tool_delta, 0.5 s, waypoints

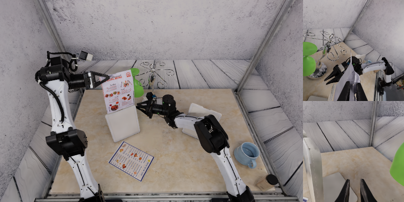R -72 744 611, -96 6 26, 26 1 97, 18. L -194 477 549, 92 15 37, 39 -53 -76, 8. Camera 903, 0 75 66, 100 0 0

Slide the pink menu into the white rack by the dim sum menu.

R500500500500500500499 L503504499503498505492
